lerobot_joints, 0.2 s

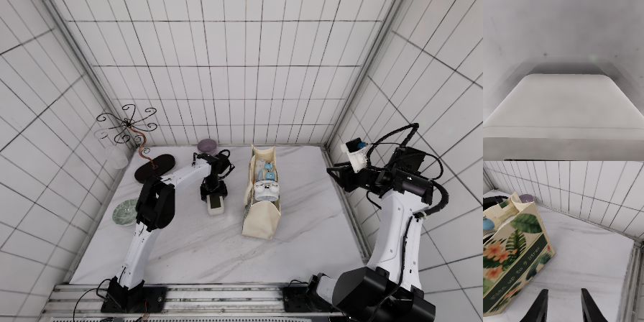R joints -34 77 82 -58 -51 -44, 328 -367 313, 74 44 -51, 49 -87 -2, 32. L joints -32 140 118 -73 3 -43, 381 64 15, -9 0 -100, 20 -98 -2, 68. Camera -54 -59 800, 65 0 -76, 0 -100 0
{"right_j1.pos": -33.6, "right_j2.pos": 76.6, "right_j3.pos": 82.1, "right_j4.pos": -58.3, "right_j5.pos": -51.0, "right_j6.pos": -44.4, "right_grip.pos": 35, "left_j1.pos": -31.8, "left_j2.pos": 139.6, "left_j3.pos": 118.1, "left_j4.pos": -73.2, "left_j5.pos": 2.5, "left_j6.pos": -43.4, "left_grip.pos": 74}

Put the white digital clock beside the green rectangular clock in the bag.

{"right_j1.pos": -33.6, "right_j2.pos": 76.6, "right_j3.pos": 82.1, "right_j4.pos": -58.3, "right_j5.pos": -51.0, "right_j6.pos": -44.4, "right_grip.pos": 35, "left_j1.pos": -31.8, "left_j2.pos": 139.6, "left_j3.pos": 118.1, "left_j4.pos": -73.2, "left_j5.pos": 2.5, "left_j6.pos": -43.4, "left_grip.pos": 67}
